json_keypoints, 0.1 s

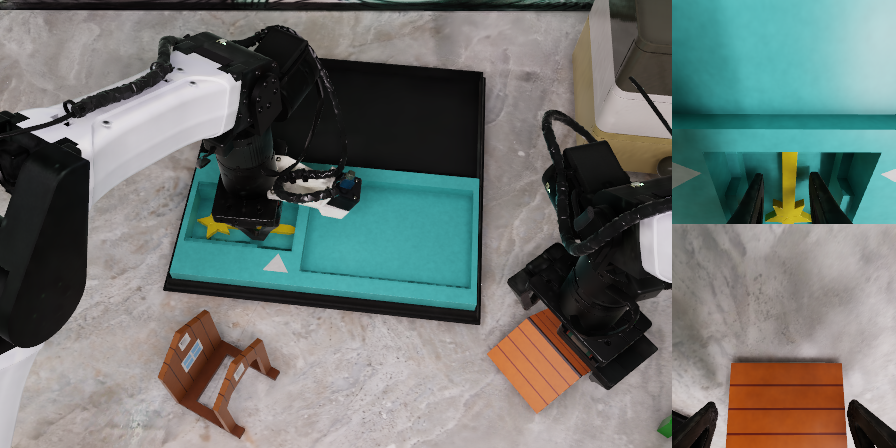R 247 -240 29, 0 0 -100, -80 -59 0, 92. L 387 88 26, 1 0 -100, -100 9 -1, 30. Camera -24 -11 731, 50 1 -87, 1 -100 -1
{"right": {"points": [246.9, -239.8, 148.8, 291.5, -206.9, 28.7, 201.7, -273.2, 29.0]}, "left": {"points": [385.6, 88.4, 146.4, 361.8, 90.4, 26.1, 412.0, 85.8, 26.7]}}

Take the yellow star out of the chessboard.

{"right": {"points": [247.0, -239.7, 148.9, 291.8, -206.7, 28.7, 201.4, -273.4, 29.2]}, "left": {"points": [384.1, 89.6, 140.6, 358.8, 92.4, 20.6, 409.6, 87.7, 20.7]}}
